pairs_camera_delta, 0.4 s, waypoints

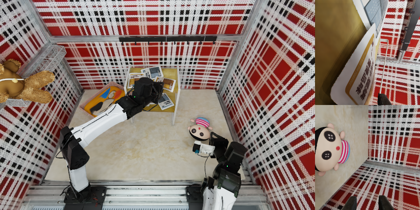R 272 158 726, -2 -48 88, -2 -88 -48, 25. L 22 -96 759, 50 -45 74, 16 -79 -59, 25. Camera 881, -1 -63 -77

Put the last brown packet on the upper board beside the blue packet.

R: position x=+0 y=+0 z=+0 rotation rx=+0.2 ry=+0.1 rz=+0.0 grip=+1 | L: position x=+12 y=+48 z=-43 rotation rx=-0.2 ry=+1.2 rz=+0.4 grip=+1
